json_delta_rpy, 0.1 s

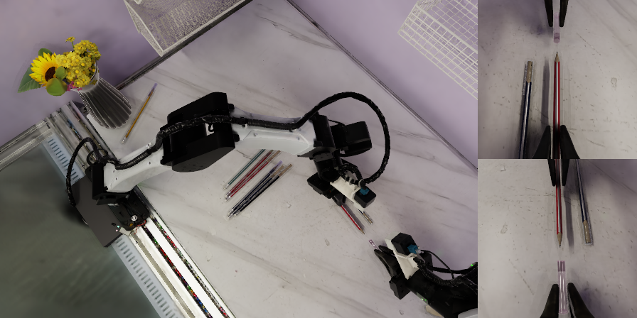R 398 -216 30, 5 70 -71, 100 -9 -2, 10. L 411 -65 32, -7 -69 -72, -100 9 1, 5. Camera 139 -3 779, 19 23 -96, 77 -64 0

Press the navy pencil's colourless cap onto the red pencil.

{"right": {"grip": 0.00}, "left": {"position": {"x": 0.5, "y": -0.1, "z": 1.0}, "grip": 0.00}}
